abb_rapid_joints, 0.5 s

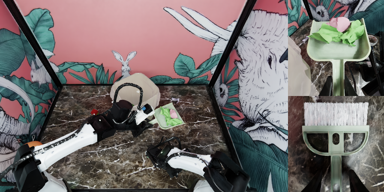R joints 51 81 35 -53 21 114, 145 -217 19, 19 -33 -92, -87 -49 0, 45. L joints -49 90 77 -20 17 11, 266 -86 253, 28 -80 -53, -94 -35 3, 18. Camera -104 -57 912, 63 -1 -78, -1 -100 0
T_ROB_R: MoveAbsJ [51.2,81.1,35.4,-52.8,21.4,113.9], vmax, fine, tool0;
T_ROB_R: g_MoveTo 45.0;
T_ROB_L: MoveAbsJ [-49.3,90.3,76.5,-19.8,16.7,10.5], vmax, fine, tool0;
T_ROB_L: g_MoveTo 17.9;

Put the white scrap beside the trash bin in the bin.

T_ROB_R: MoveAbsJ [51.6,79.3,38.6,-59.9,24.5,114.3], vmax, fine, tool0;
T_ROB_R: g_MoveTo 45.8;
T_ROB_L: MoveAbsJ [-40.4,89.9,91.5,-30.0,24.2,13.6], vmax, fine, tool0;
T_ROB_L: g_MoveTo 5.1;
